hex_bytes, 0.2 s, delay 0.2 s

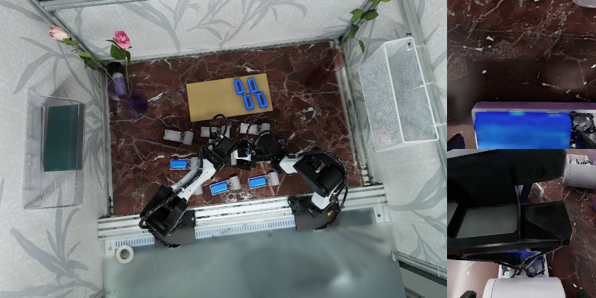R 44 1073 135, -91 41 -5, -5 1 100, 75. L -38 1072 124, -2 99 15, 100 1 5, 86. Camera 1103, 0 99 16, 100 0 0

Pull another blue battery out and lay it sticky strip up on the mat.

8017FE8047F87FA805A0580680F8047FB8037FB6AC
